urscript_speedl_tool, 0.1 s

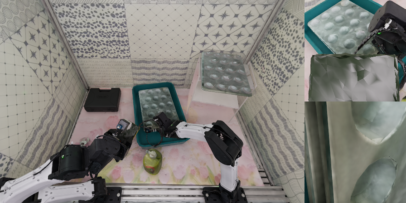R 68 835 493, -10 78 62, -14 -63 76, 35. L -103 560 286, 39 48 78, 84 16 -52, 51. Camera 884, 0 77 64, 100 0 0

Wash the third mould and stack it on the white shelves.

speedl(in_tool([0.008, 0.014, -0.012, -0.09, 0.03, 0.01]), a=5) # right
rq_move(255) # right
speedl(in_tool([0.000, 0.000, 0.000, 0.00, 0.00, 0.00]), a=5) # left
rq_move(128) # left
